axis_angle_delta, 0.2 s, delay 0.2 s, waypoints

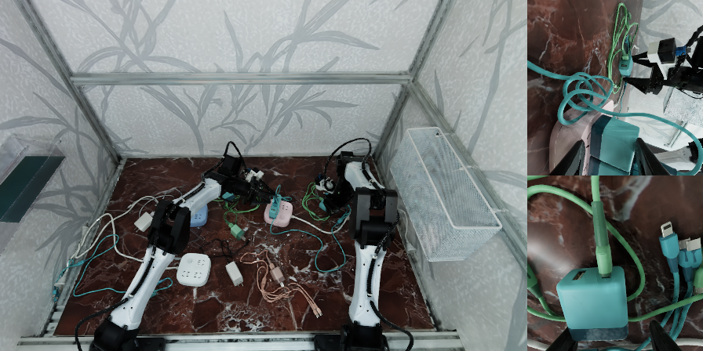R 456 -347 22, 0 2 -100, 64 -77 -2, 64. L 486 -95 59, -13 -93 -35, 4 -36 93, 46. Camera -113 -64 902, 64 -1 -77, -1 -100 0

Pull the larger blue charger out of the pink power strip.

right position: 0.0 0.0 0.4; rotation: 0.60 -0.56 0.57 0.8; gripper: 6.5
left position: 0.0 -0.2 1.2; rotation: -0.58 -0.79 -0.18 1.9; gripper: 4.6
